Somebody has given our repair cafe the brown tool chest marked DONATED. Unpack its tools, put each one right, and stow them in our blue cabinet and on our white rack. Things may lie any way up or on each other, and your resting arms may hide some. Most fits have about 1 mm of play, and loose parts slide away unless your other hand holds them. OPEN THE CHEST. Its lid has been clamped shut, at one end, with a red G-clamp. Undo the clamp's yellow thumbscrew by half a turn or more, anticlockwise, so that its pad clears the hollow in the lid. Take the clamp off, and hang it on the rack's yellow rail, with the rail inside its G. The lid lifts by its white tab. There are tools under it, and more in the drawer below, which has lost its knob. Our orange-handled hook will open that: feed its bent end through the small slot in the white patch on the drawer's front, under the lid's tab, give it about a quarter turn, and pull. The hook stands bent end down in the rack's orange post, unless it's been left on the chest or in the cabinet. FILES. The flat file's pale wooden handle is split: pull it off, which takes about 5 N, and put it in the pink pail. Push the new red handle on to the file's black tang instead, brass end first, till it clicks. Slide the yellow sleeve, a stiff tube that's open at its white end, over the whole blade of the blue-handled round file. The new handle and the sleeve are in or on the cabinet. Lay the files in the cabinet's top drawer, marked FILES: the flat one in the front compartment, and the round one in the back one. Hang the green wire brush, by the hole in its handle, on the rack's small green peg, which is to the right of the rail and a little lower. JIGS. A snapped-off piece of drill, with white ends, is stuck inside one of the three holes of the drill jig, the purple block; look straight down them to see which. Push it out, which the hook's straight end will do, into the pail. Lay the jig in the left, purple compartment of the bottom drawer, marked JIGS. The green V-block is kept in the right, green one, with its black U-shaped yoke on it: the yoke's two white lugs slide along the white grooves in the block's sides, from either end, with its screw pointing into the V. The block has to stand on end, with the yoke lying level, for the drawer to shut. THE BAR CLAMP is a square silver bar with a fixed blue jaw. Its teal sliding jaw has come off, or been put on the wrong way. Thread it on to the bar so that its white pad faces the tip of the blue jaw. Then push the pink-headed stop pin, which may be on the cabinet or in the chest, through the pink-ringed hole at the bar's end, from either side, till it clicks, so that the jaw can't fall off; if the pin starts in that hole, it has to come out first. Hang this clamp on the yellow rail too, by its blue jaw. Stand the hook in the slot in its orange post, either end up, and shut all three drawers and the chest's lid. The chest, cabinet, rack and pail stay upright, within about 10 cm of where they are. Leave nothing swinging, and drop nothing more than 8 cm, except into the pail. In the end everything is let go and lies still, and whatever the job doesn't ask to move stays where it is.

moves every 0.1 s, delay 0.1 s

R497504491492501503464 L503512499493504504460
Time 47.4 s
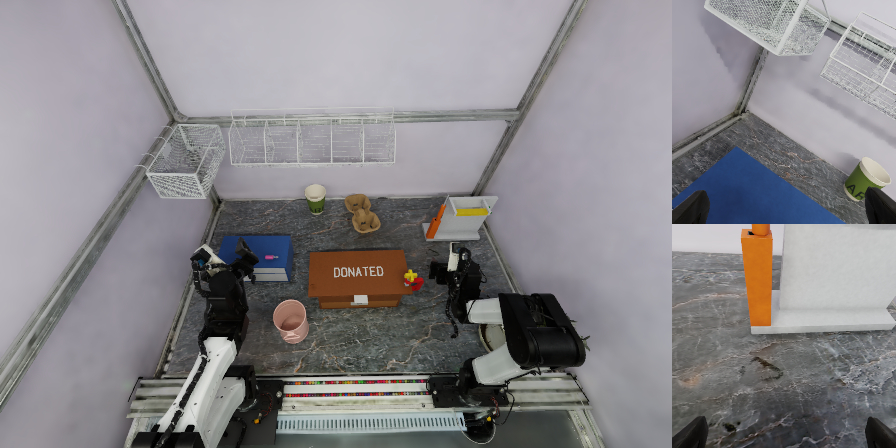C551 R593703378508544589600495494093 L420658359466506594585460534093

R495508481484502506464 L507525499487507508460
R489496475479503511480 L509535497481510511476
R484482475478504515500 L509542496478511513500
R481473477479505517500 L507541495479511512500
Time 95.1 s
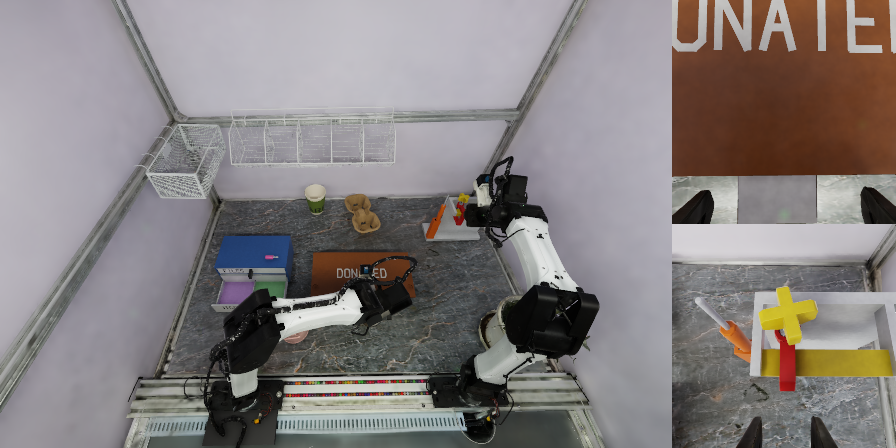C551 R602664394495576565600504504028 L518696334503587548600498497088

L498500506503499503500
L498499505502499502500
L499498503
L500498502
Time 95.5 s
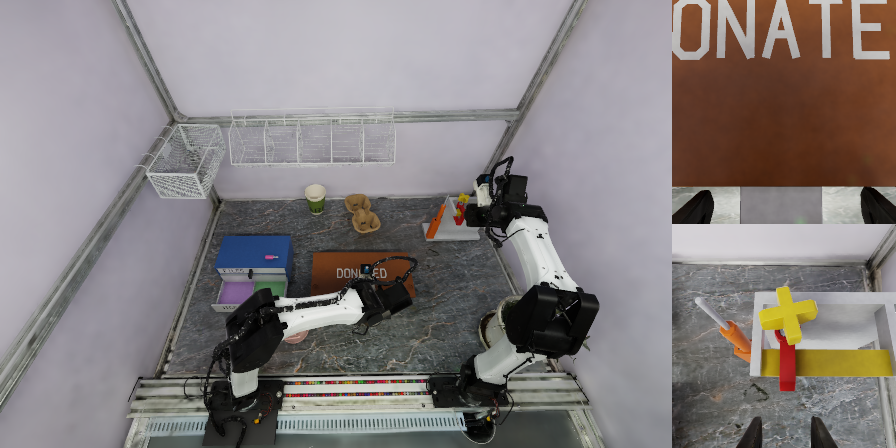C551 R602664394495576565600504504028 L518697335501587550600500497088

L500498501
hold
hold
hold
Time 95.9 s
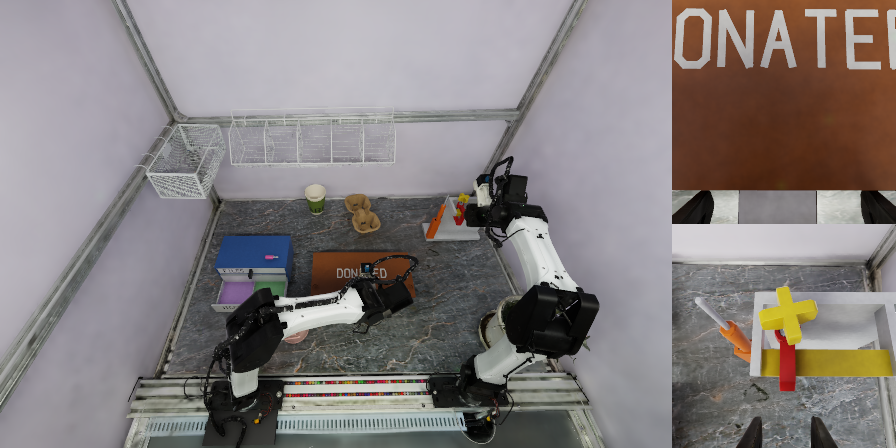C551 R602664394495576565600504504028 L518696336501586551600500497088

hold
R502499501499509499500 L499501499500500500460
R504498501497517498500 L500500499500500500460
R501495505498524497500 L500500499500500500467
R495489509500527496500 L500500499500500500487
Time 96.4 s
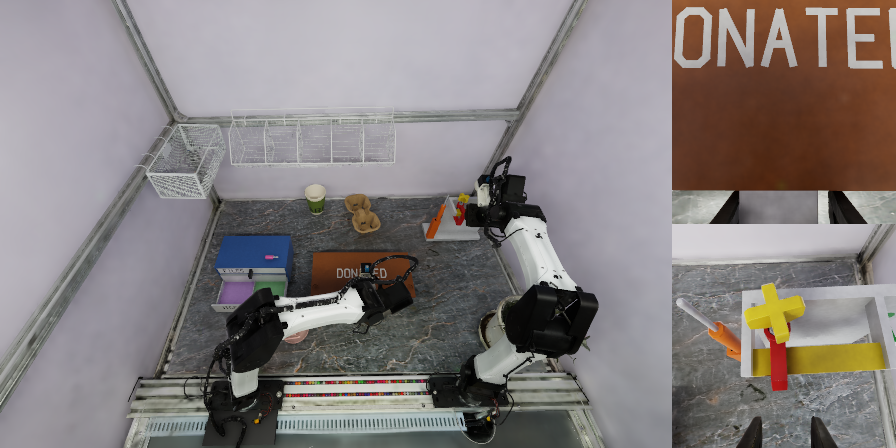C551 R603665394501577563600503495028 L518696336501586551600501497046

R492483513504530495500 L500500499500500500493
R493480514507532495500 L502500499
R493483514510532495500 L502500499
R494486514512532494500 L502500499
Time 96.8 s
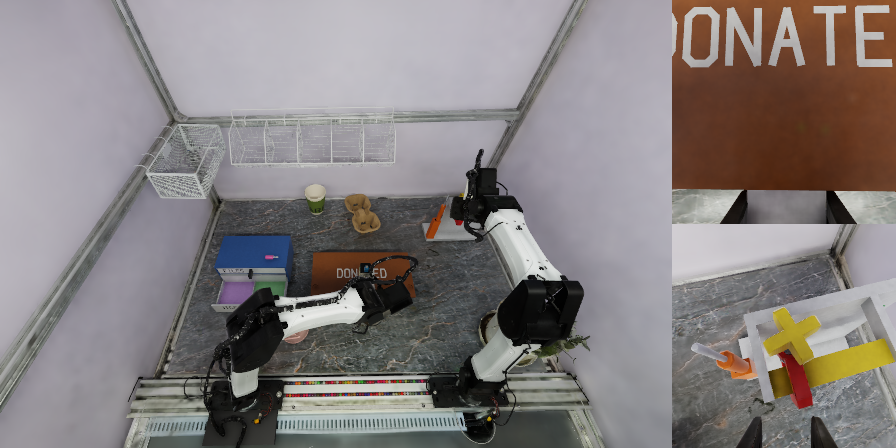C551 R597663399519576562596499472028 L517696336500586551600502497040

R494491513513530494500 L502500500500500499506
R493491515516528494500
R492494515517526495500
R490497516519523495500
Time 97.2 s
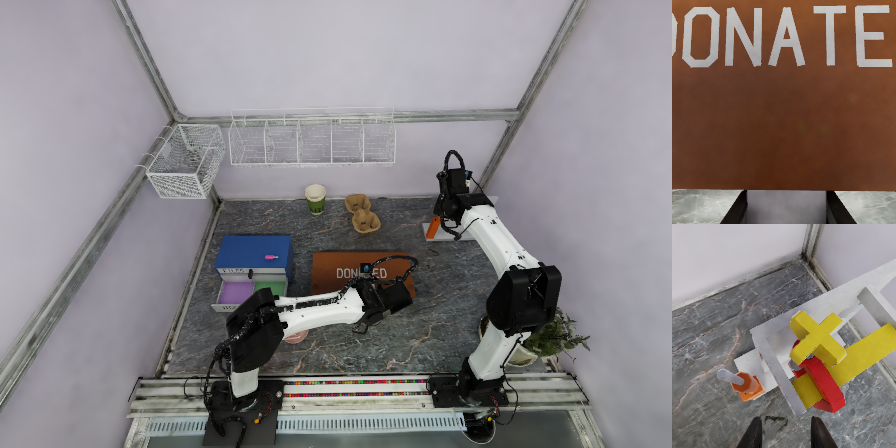C551 R593666402536572560588496453028 L517696336500586551600502497040

R490501514518520495500
R493503512516516496500
R496505508512513496500
R498506505510511497500
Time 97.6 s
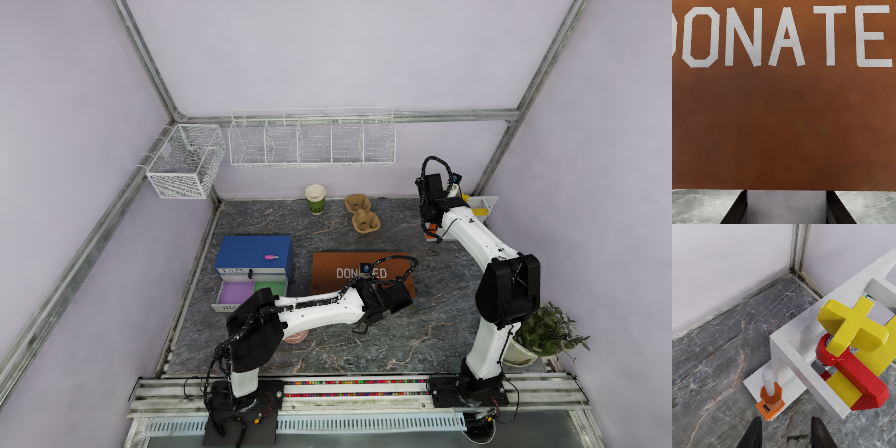C551 R588670407549562561578500438028 L517696336500586551600502497040

R498505504509509497500
R497504503507508497500
R498501503506506497500
R498501502505505497500
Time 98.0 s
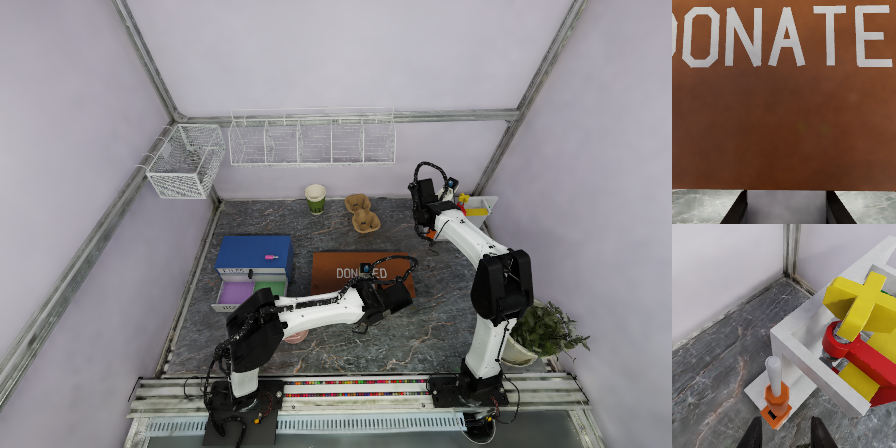C551 R587674408554558561574502432028 L517696336500586551600502497040

R497500501505505497500
R496502501504504497500
R496504501503504497500
R497503500502503497500
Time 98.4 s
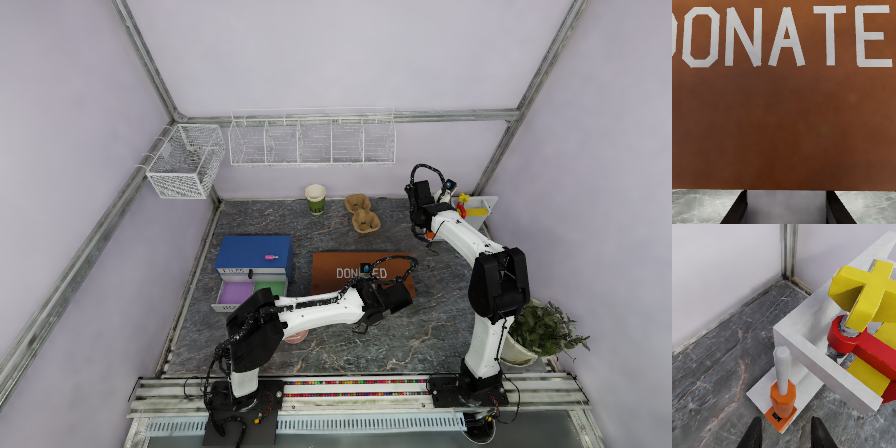C551 R586675409556556561572503431028 L517696336500586551600502497040

R499500499502503497500
R499497499502502497500
R499497499502502497500
R499497499502502497500
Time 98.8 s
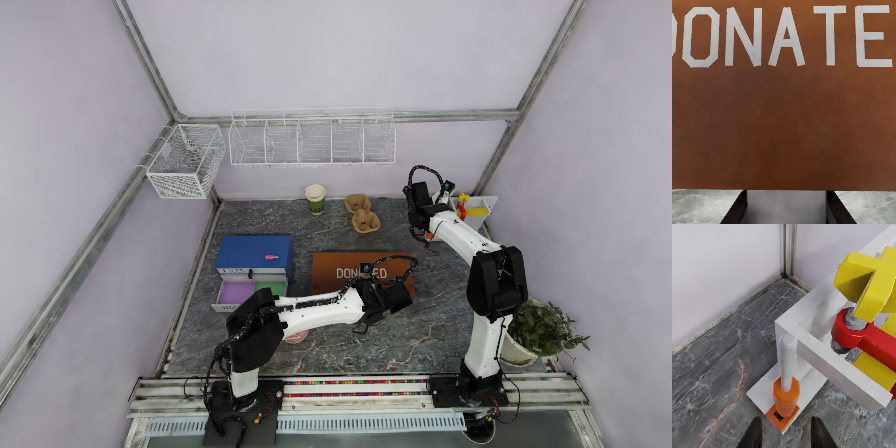C551 R586676409557556560571503430028 L517696336500586551600502497040

R499497499502502497500
R499498499
hold
hold
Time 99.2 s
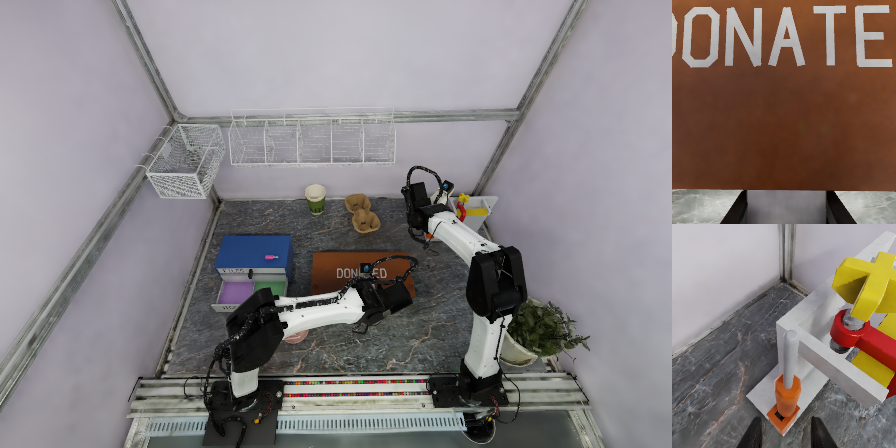C551 R586675409559554561571503429028 L517696336500586551600502497040

hold
hold
hold
L495485501502501503500
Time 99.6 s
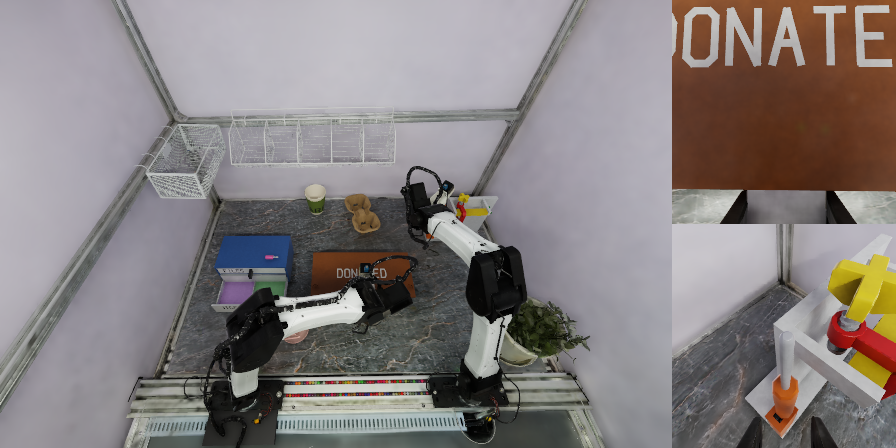C551 R586675409560553561570503429028 L517696336500586551600502497040

L488470502504501506500
L489451508506501506500
L489435515509501506500
L490428524512501504500
L492426531515501502500
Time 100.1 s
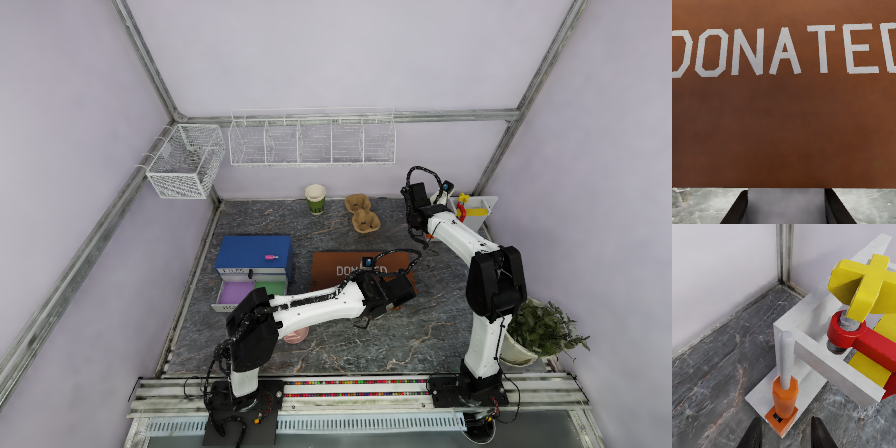C551 R586675409560553561570502429028 L517687337498586550600505496040

L494427540517502501500
L497427548519502500500
L499432556520501500500
L500440561521502502500
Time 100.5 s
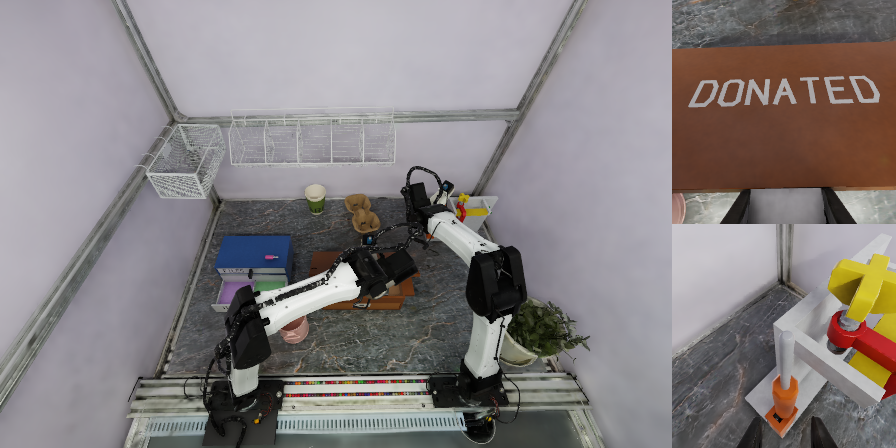C551 R586675409560553561570502429028 L517670346501583556600502495040

L502453560520502503500
L503462557518502503500
L503470551516502502500
L504476552515502502500
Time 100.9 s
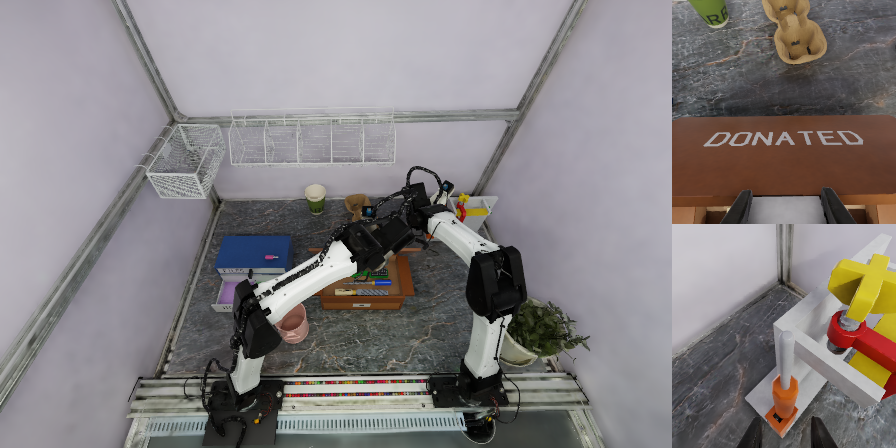C551 R586675409560553561570502429028 L517658361502576565600502496040

L504480553514501501500
L505483551513500500500
L505488551513500499500
L504492550512500499500
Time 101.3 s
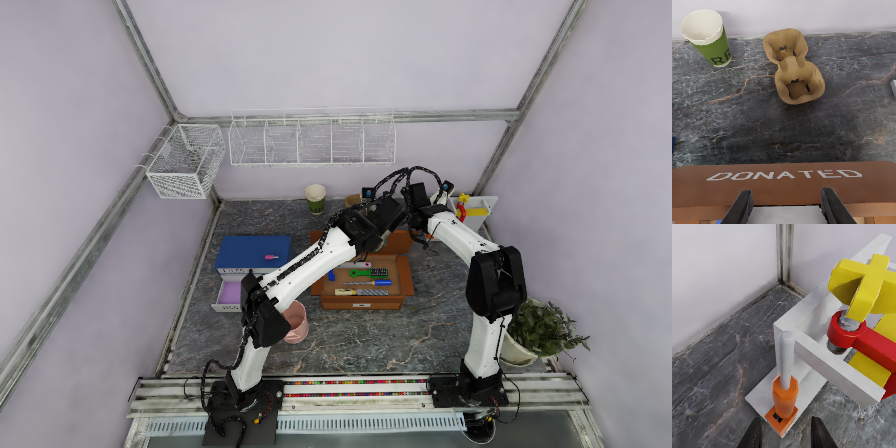C551 R586675409559552561570504429028 L517654374502570571600502495040

R500503496497500500500 L504493554513499499500
R500506494495500499500 L504497564515497498500
R500509492494499499500 L503502568516496497500
R498512491493499498500 L503504563515495496500
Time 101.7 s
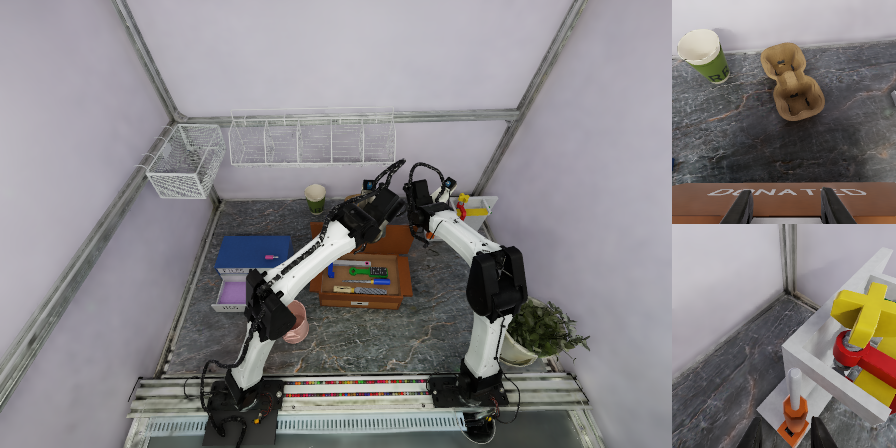C551 R587672411559550563569509428028 L517653383503567574600504492040

R494514490492498498500 L501509555513496497500
R491515490492497498500 L500512544510497499500
R490513492493497498500 L500512534507498500500
R491504498 L499512525505498501500
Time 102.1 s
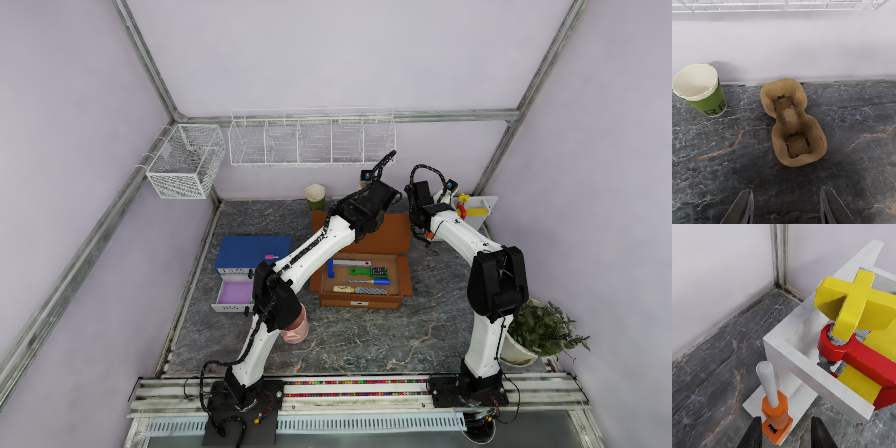C551 R588675408560554559569502428028 L518655398503558582600502495040

R495495505503499501500 L498512518503499501500
R500490507505500502500 L498512515
R501490507506500502500 L498512514
R500490507506500502500 L497513513
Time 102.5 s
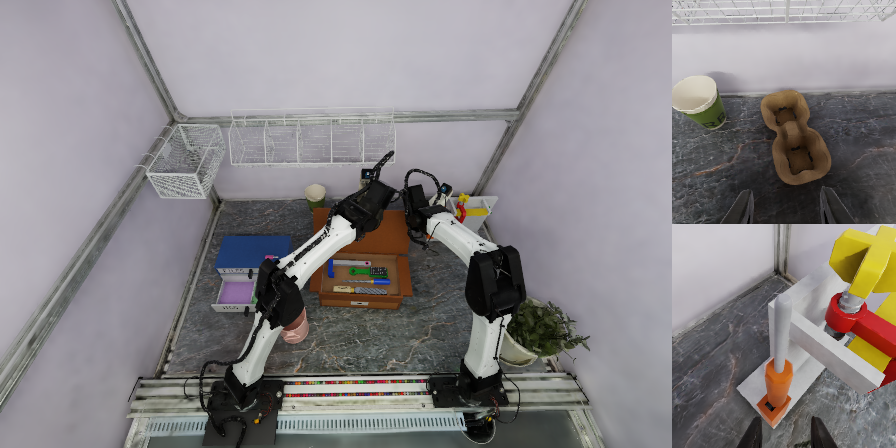C551 R586678407560555558571498429028 L518657403502555584600503496040

R499491506505500501500 L496514512
R500492504504500501500 L496515511499499500500
R500493503 L496515510
R500494502 L496514508
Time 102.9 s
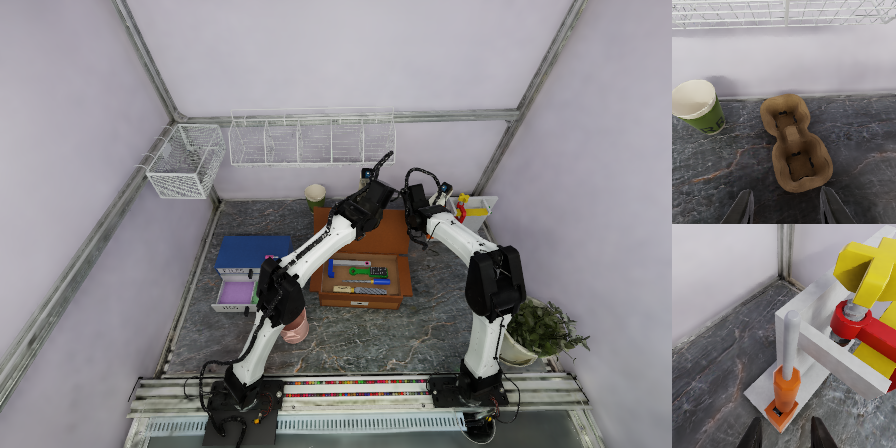C551 R585677408559554560571501429028 L518658405502554584600503496040

R500495501 L496513506
R500496500 L495513505
R500496500 L495512505
R500496500 L495512504
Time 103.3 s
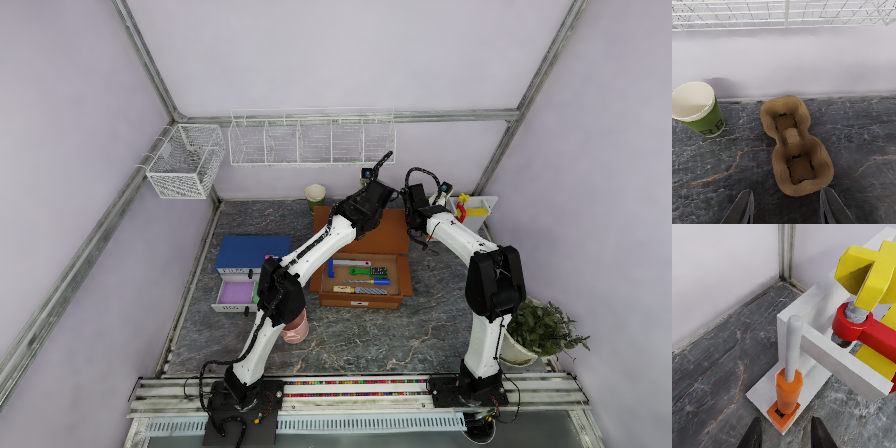C551 R585677409559553561571502429028 L518658406502553585600503496040

R500496500 L495512503
R500496500 L496511502
R500497500 L496510501
R500498500 L495509500498498501500
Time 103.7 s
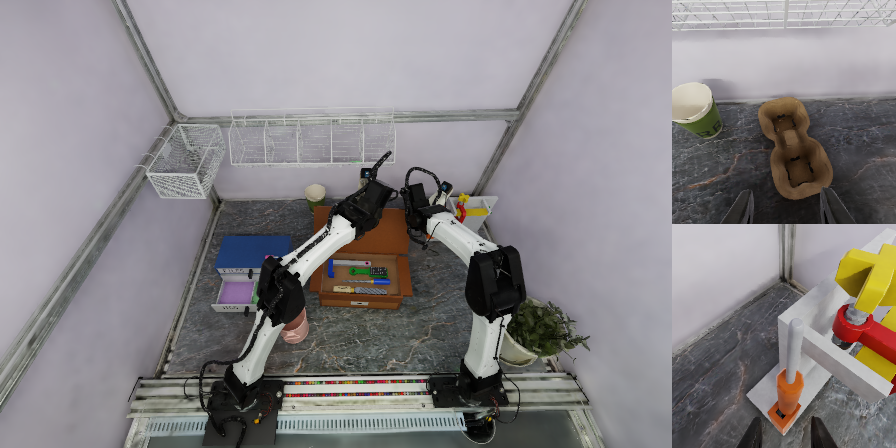C551 R585676409559553561571502429028 L518659407503552585600502495040

L496509499498498501500
L496508499498498501500
L496508498497498502500
L495508498497498502500
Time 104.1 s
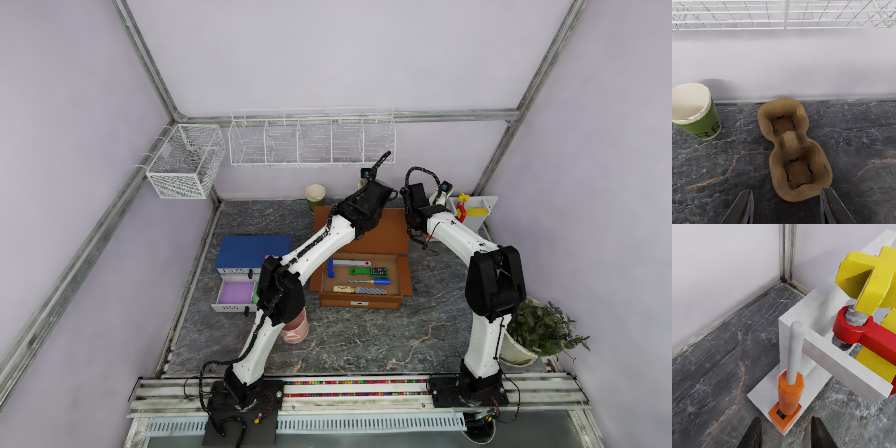C551 R585676409559553561571503429028 L518659407503552585600502495040

L495507497497498502500
L495507497497498502500
L496507497497498502500
R504501504 L495507497497498502500
R506503508500499500500 L495507497497498502500
R507504509 L496507497497498502500
R507507509 L495507497497498502500
R505509509 L495507497497498502500
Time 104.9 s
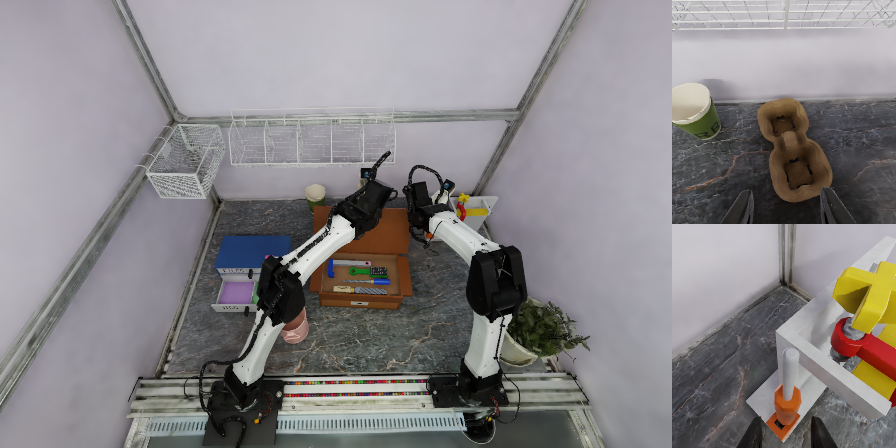C551 R587675410559553561571503429028 L518659408503552585600501496040

R504511509 L495507497497498502500
R503512508 L496507497497498502500
R503514507 L496507497497498502500
R504516507 L495507497497498502500
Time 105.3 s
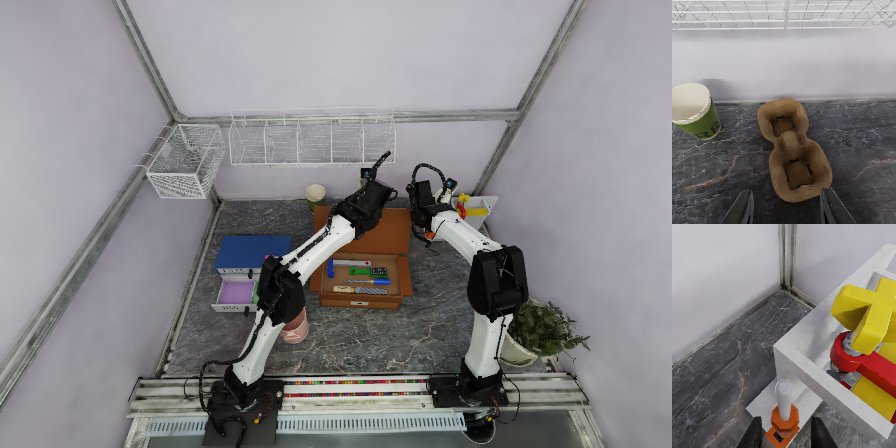C551 R589675411558552562571504430028 L518659408503552585600501496040

R504518507 L495507497497498502500
R503518506 L495507497497498502500
R501519505 L495507497497498502500
R499520504497500500500 L495507497497498502500
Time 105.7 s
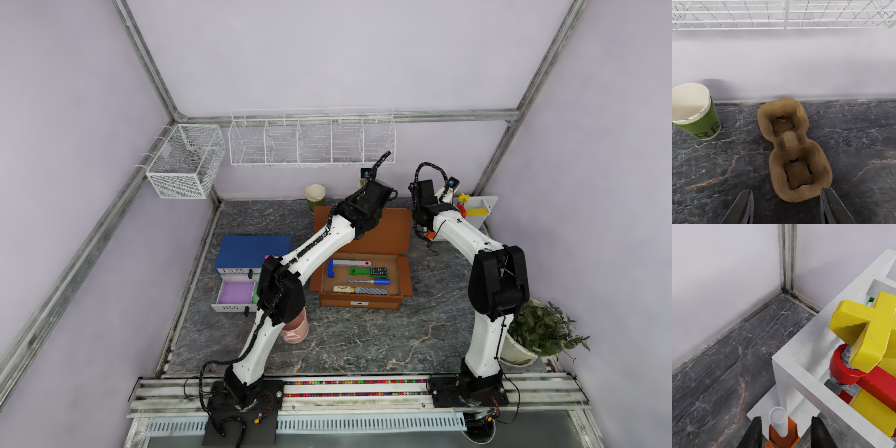C551 R590674412558552563571505430028 L518660408503552585600501496040

R499520503497500500500 L496507497497498502500
R499520503497500500500 L495507497497498502500
R499520503497500500500 L495507497497498502500
R499519502497500500500 L496507497497498502500
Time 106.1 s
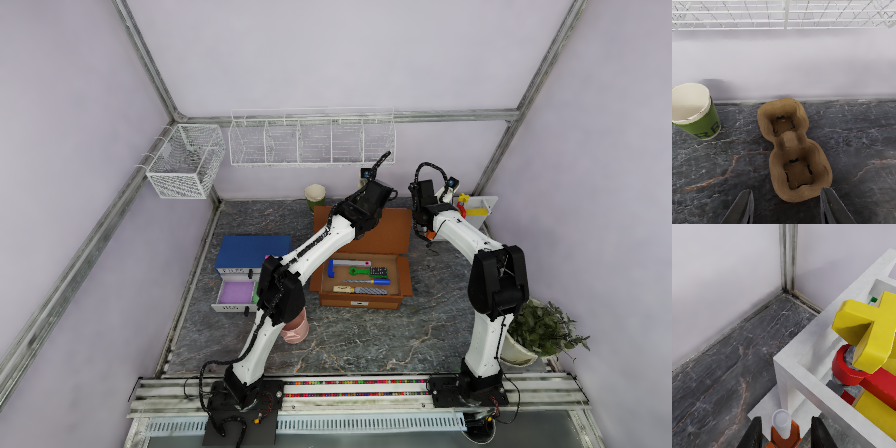C551 R590675413558552563571505430028 L518660408503552585600501496040

R500514501 L495507497497498502500
R500507499 L495507497497498502500
R501503498 L495507497497498502500
R501503498 L496507497497498502500
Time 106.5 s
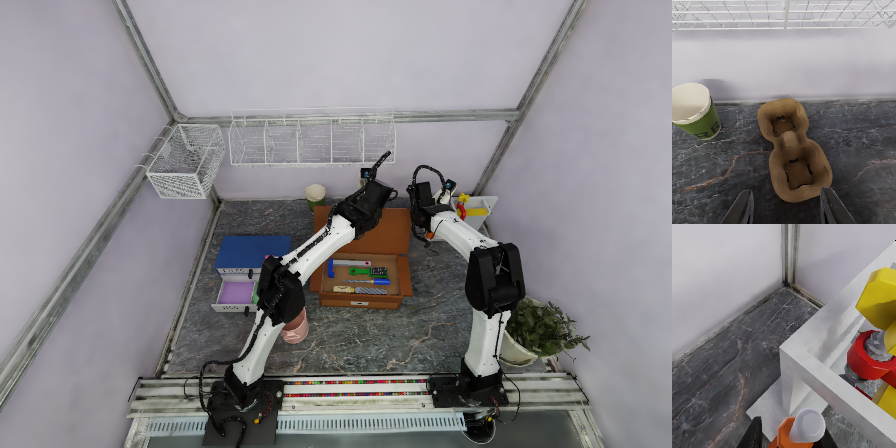C551 R589678414558553562571504430028 L518660408503552585600501496040

R501502498 L496507497497498502500
L495507497497498502500
L495507497497498502500
L495507497497498502500
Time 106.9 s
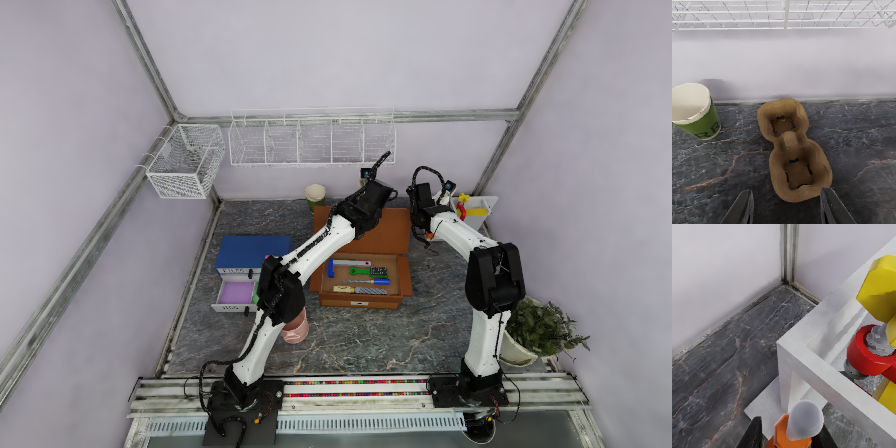C551 R590679413558553562571503430028 L518660408503552585600501496040

R500499500500500500472 L496507497497498502500
R500499500500500500472 L496507497497498502500
R500499500500500500487 L495507497497498502500
R500499500500500500487 L495507497497498502500
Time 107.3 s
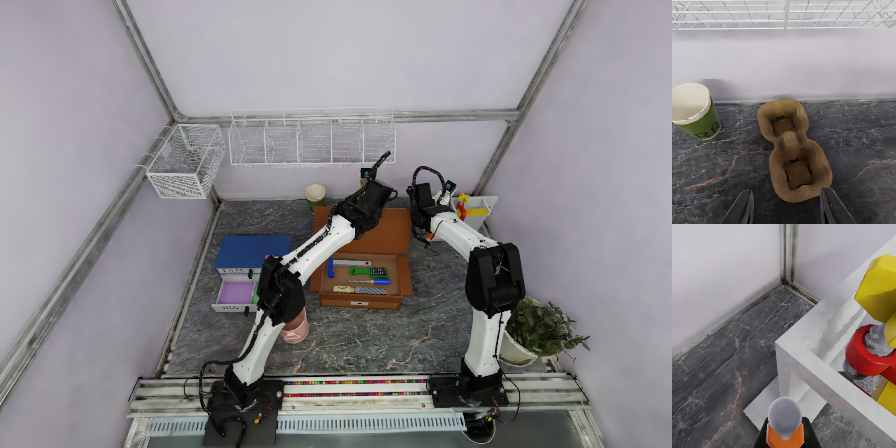C551 R590679413558553561571503430014 L518660408503552585600501496040

R500499500500500500487 L496507497497498502500
L495507497497498502500
L495507497497498502500
L495507497497498502500
L495507497497498502500
L495507497497498502500
L496507497497498502500
L496507497497498502500
L496507497497498502500
R500492497498500499490 L495507497497498502521
R501485494495500499490 L495507497497498502521
R501475494495500499490 L495506494497499504513
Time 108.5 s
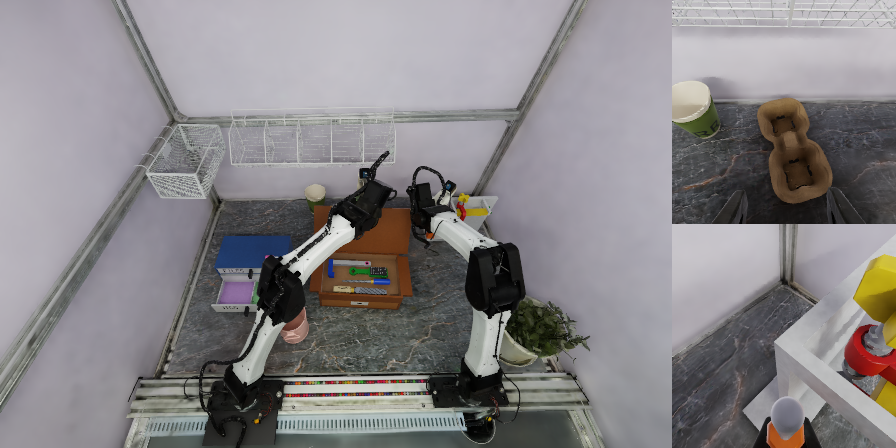C551 R590679413558554561571502430014 L517661409502553585600499498053

R501468495497500499490 L499504490497501505500
R500466495 L502489482499502505500
R499465496499499500490 L504475475501502504500
R492471487499497503490 L508464470508503503500
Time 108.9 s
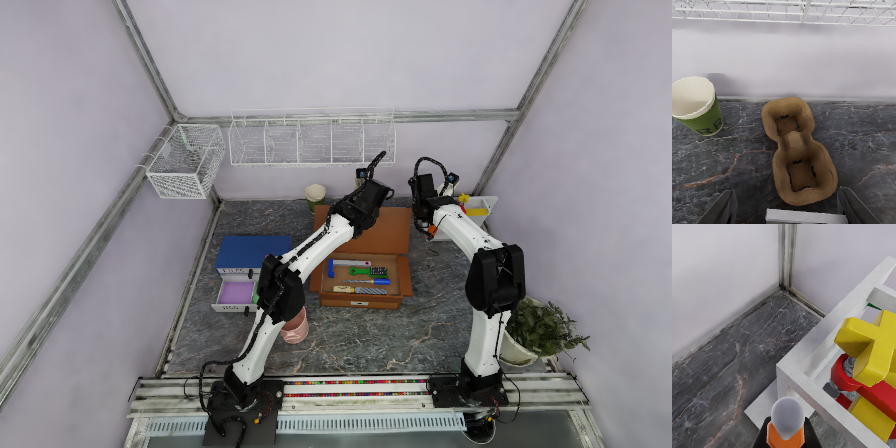C551 R590671413558555560571501430014 L516662409501553585600499500060

R486481477499494506490 L510453465515505501500
R480491465497492508490 L510455458519507501489
R475494458496491509490 L510457458522509501489
R470496457495490510490 L509455462525509500494
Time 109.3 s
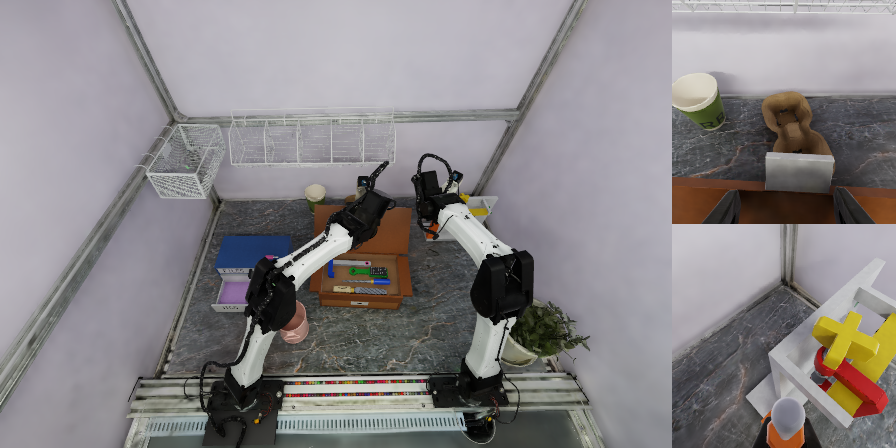C551 R589667409554559560573503432014 L517661402502550586600500497056

R475498466496491508490 L508448473524507498500
R475501466494491508490 L507446472524506497500
R474503464493491508490 L506450466524506498500
R470503460492490509490 L503460457523507500500
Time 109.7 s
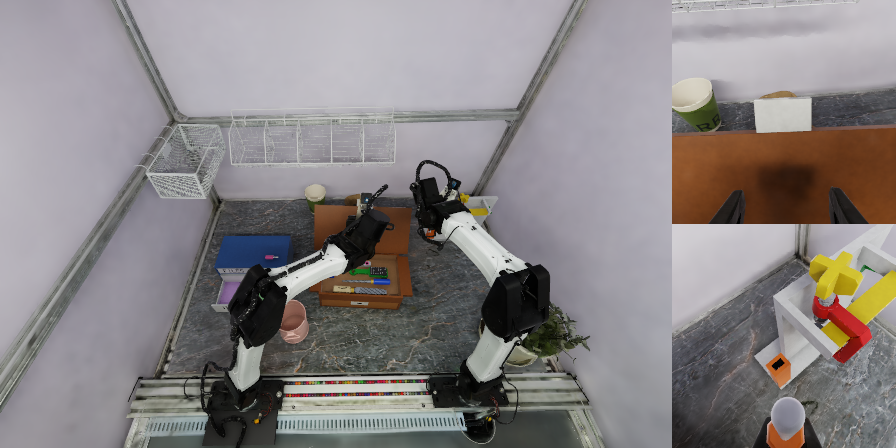C551 R580667397542566562579507439014 L518664391508540591599505489050

R475500466494492507490 L504460464520506500500
R476499469494492507490 L504461466520505499500
R476500470494492507490 L503462464521505498500
R472502466492491508490 L501469456521506499500
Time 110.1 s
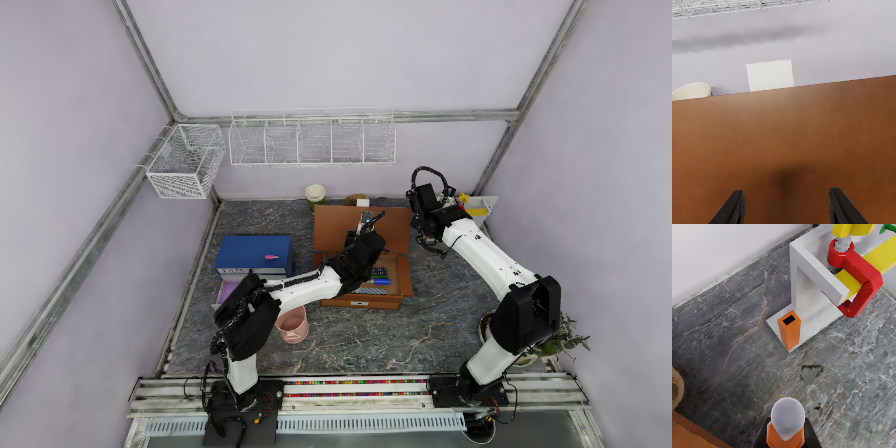C551 R573667389533572561583509445014 L518667382513532594598509483050

R476501470493492507490 L503466462518505499500
R475500471493492507490 L504465464519505497500
R474501471492492507490 L503465463519505496500
R470502468491491508490 L501472456519506497500
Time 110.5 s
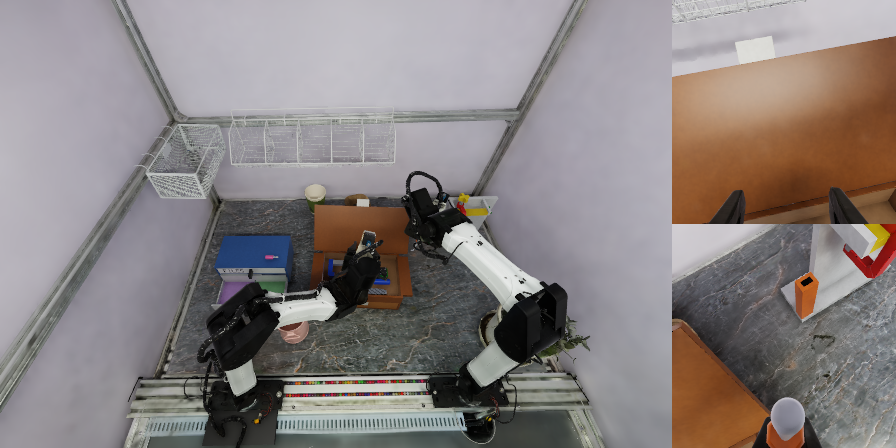C551 R564668381521579558587512452014 L518672369519522596596515477050

R475500473493492506490 L502470464517505497500
R473498473492492507490 L503468467517504495500
R469497472491492508490 L502467467517504494500
R465496471490491509490 L502473465515504495500
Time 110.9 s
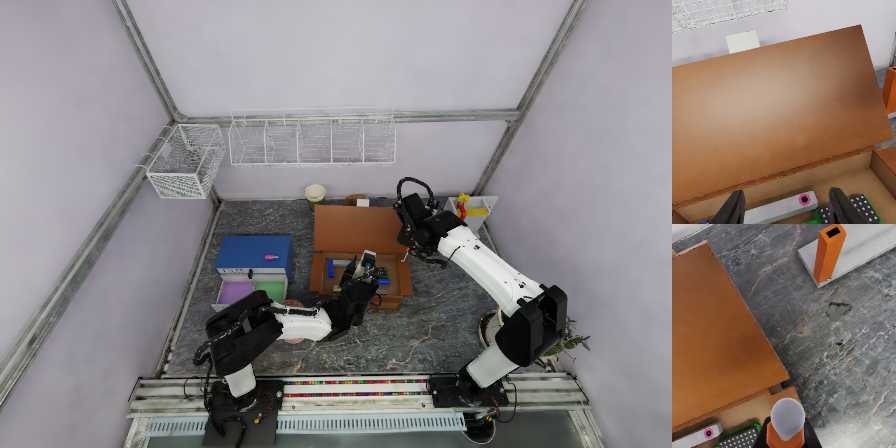C551 R555670373512585552589514457014 L518676359525514596594519473050

R460495473489491510490 L503477465514504496500
R459499474487492509490 L503478470513504496500
R465502479488493507490 L503481475511503497500
R468506482487494505490 L505484483509502498500
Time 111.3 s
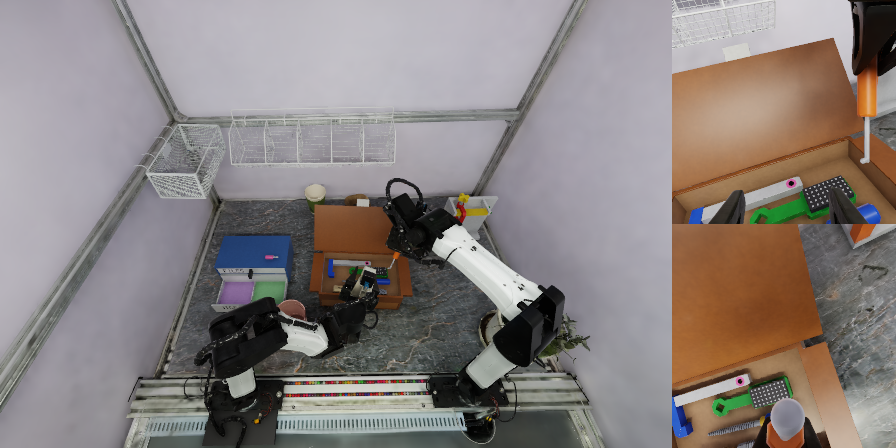C551 R545668367500589546591519463014 L518676350530506595593520469050

R473506484488495504490 L506483489508502499500
R475503488490496504490 L507483492507502499500
R478502489492496503490 L506483496506502499500
R482502491493497502490 L507483498505502500500
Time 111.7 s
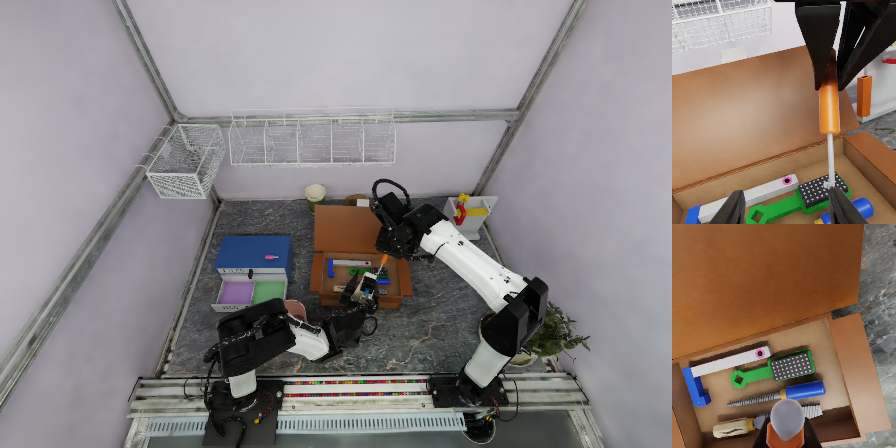C551 R535669364492593536592521466014 L519677348532502595593521469050

R484502493494497501490 L507483499504502500500
R487502494495497501490 L508482499504502500500
R488501495496497500490 L508482499504502500500
R489501496497497500490 L508482498504502500500
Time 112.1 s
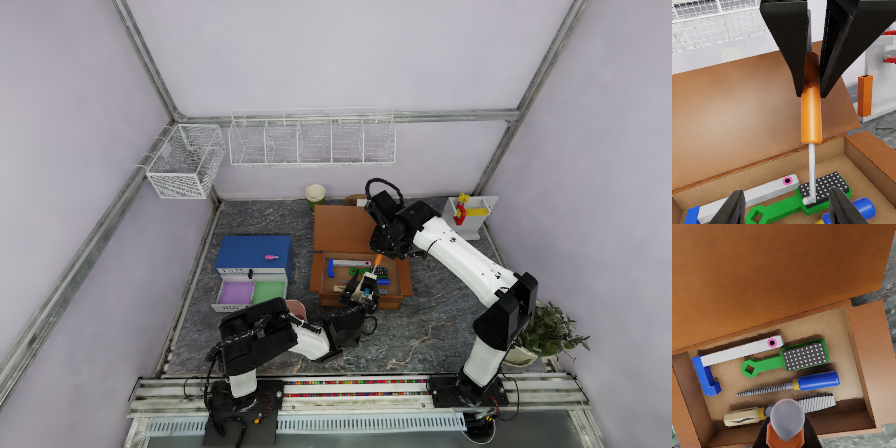C551 R530670364489594532592522466014 L519678349531502595593521469050

R488500497497498500490 L508482497504502500500
R490501497497498500490 L508482496504502500500
R492501496497498500490 L508482496504502500500
R495501495498498499490 L508482496504502500500
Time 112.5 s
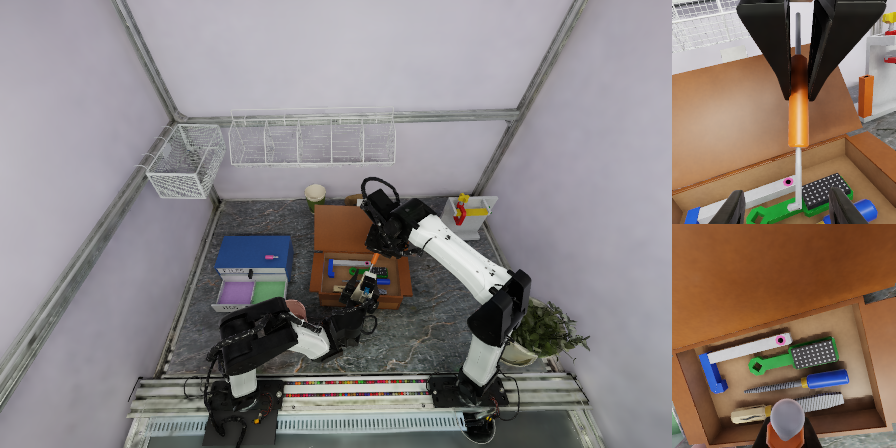C551 R528670364488595530592522467014 L519678349531502595593521469050

R497500494 L507483496504502500500
R497500495 L504487497503501499500
R497500496 L502489497
R497500496 L501490497
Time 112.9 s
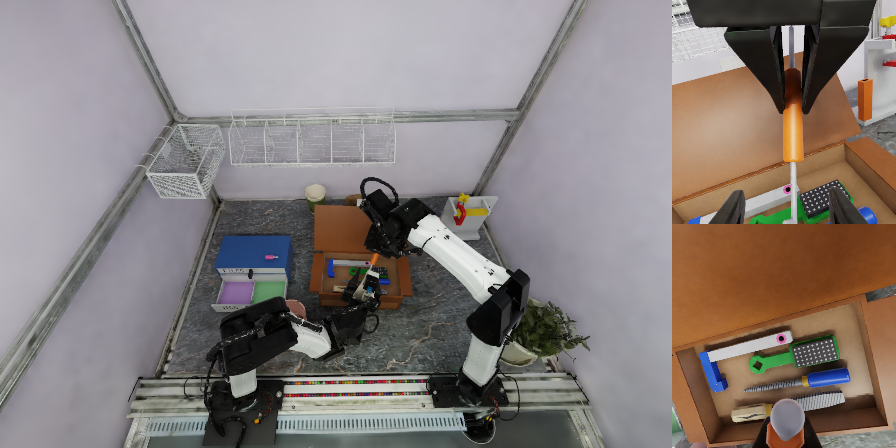C551 R527670364488595530592522467014 L520676349532501595592524469050

R498500496 L501491498501500497500
R499501498 L500493499
L500496500
hold
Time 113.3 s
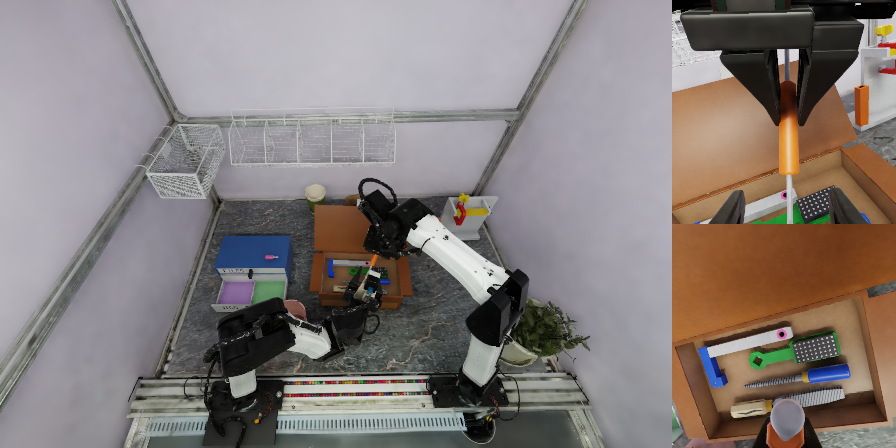C551 R527670363488595529592521468014 L521674349533499595592523468050

hold
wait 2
L503501508500500499500
L507501514501501499500
L508502517
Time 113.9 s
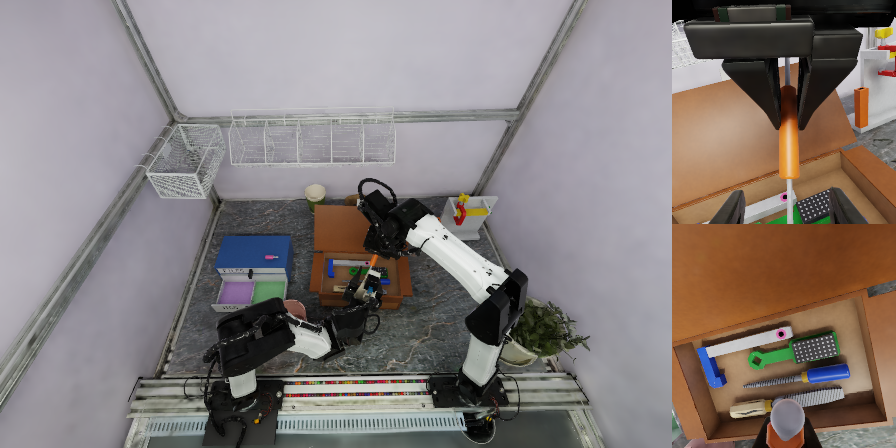C551 R527670363489595529592521468014 L521672349533498594592522468050

L508509518
L507515515499502503500
L507515513498502503500
L507514511498502503500
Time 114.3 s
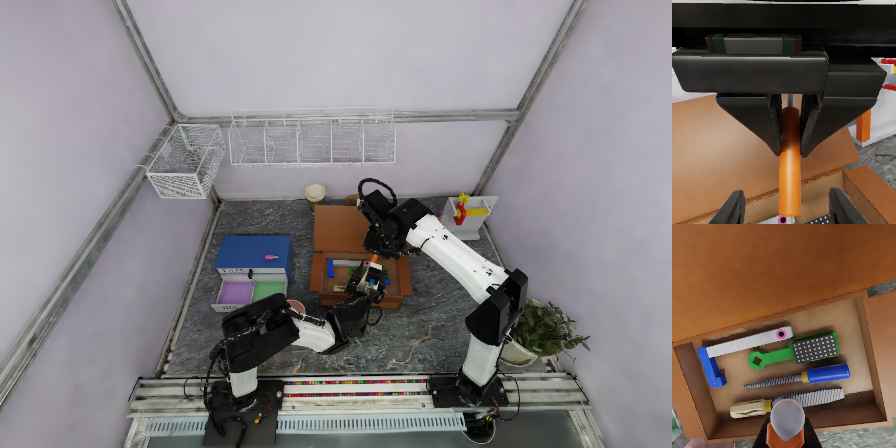C551 R527670363489595529592521468014 L523670354532496594593520469050

L506514511498502503500
L505517512498501503500
L505519512498501504500
L504519510497501504500
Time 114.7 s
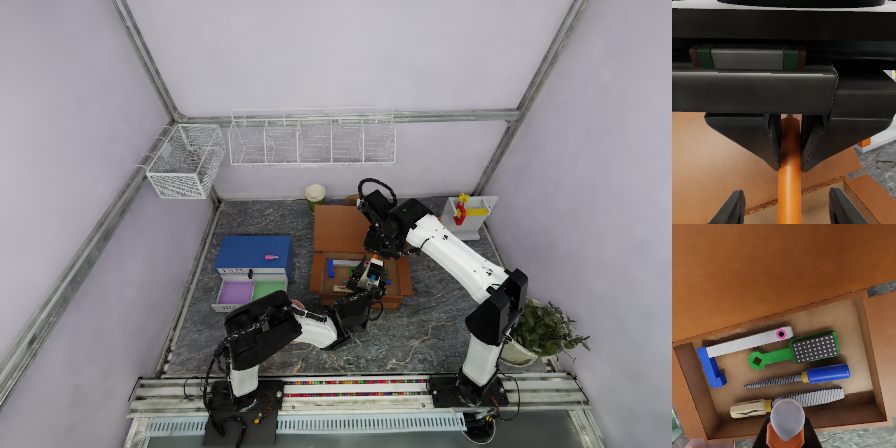C551 R527670363489595529592521468014 L524670356533495594593519469050

L503516507498501503500
L503515505498501503500
L503515504498501503500
L502515504498501503500
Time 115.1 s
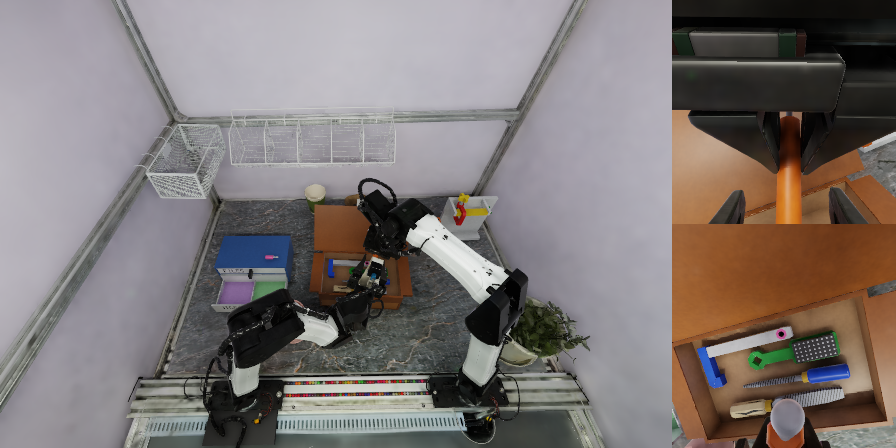C551 R527670363489595529592521468014 L524670357533495594593519469050

L502515504498501503500
L501513503498501503500
L501508501
L501504500
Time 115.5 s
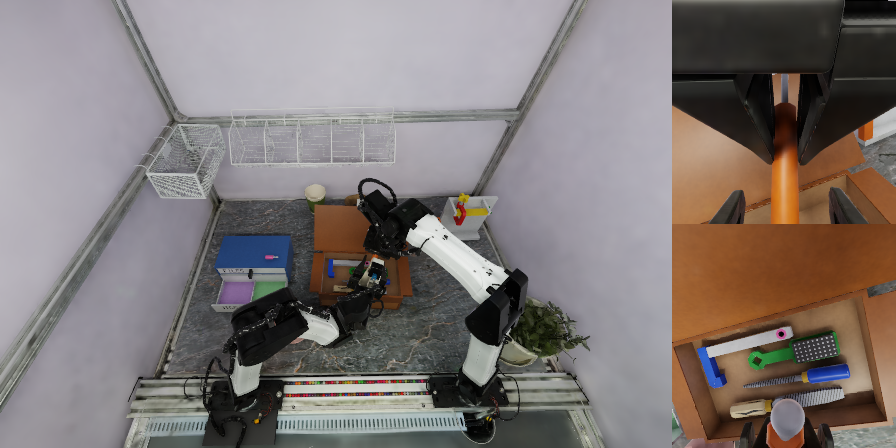C551 R527670363489595529592521468014 L525673358534497594592521468050

L500503500
L500503500
L500503500
L499502500
